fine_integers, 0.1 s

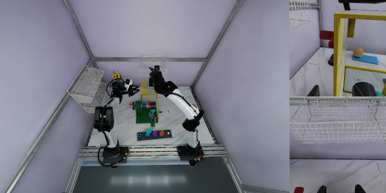R 457 -14 395, 92 2 -38, 3 -100 0, 30. L 441 127 293, 23 -97 0, -97 -23 3, 37. Camera -126 80 892, 62 -2 -78, -2 -100 1
45703,-1378,39509,-26003,-347,-17392,3003,44074,12713,29251,13870,-10645,13530,3740

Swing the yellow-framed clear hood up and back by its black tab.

46287,-1142,39418,-25886,-368,-17344,1976,44747,10736,29352,13851,-10679,13531,3828
